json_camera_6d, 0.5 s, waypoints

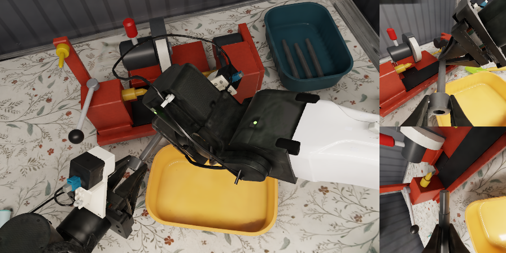R -31 -8 513, -40 -13 91, 67 63 39, 12. L -90 66 478, 50 -66 56, 86 41 -29, 28. Camera 625, -8 -47 -88
{"right": {"position": [-0.031, -0.008, 0.513], "rotation": [0.624, -0.763, 0.169, 0.670, 0.633, 0.388], "gripper": 0.012}, "left": {"position": [-0.090, 0.066, 0.478], "rotation": [0.035, -0.630, -0.776, 0.864, 0.409, -0.293], "gripper": 0.028}}

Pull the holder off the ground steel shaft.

{"right": {"position": [-0.031, -0.007, 0.514], "rotation": [0.623, -0.764, 0.168, 0.671, 0.633, 0.386], "gripper": 0.000}, "left": {"position": [-0.093, 0.077, 0.477], "rotation": [0.042, -0.642, -0.766, 0.856, 0.419, -0.304], "gripper": 0.015}}
